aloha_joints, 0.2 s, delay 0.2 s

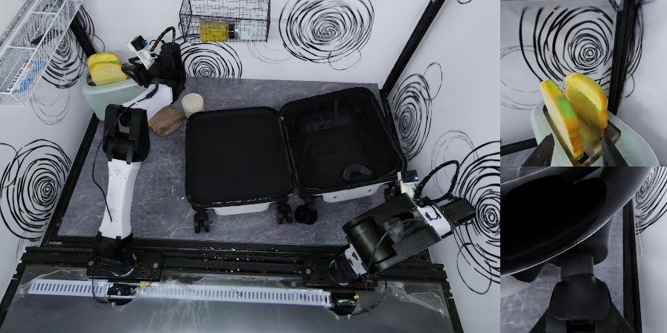R joints -65 74 31 -22 -47 -67, 213 -478 93, 78 4 -63, 15 -98 12, 42. L joints -10 145 120 15 -84 -9, 594 371 220, 28 96 -3, 96 -28 -3, 44. Camera -176 -43 894, 51 0 -86, 3 -100 2
[-0.176, 2.525, 2.087, 0.258, -1.461, -0.150, 0.48, -1.132, 1.297, 0.546, -0.388, -0.812, -1.167, 0.46]

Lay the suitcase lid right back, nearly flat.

[-0.176, 2.525, 2.087, 0.258, -1.461, -0.150, 0.48, -1.141, 1.507, 0.434, 0.081, -0.992, -1.275, 0.39]
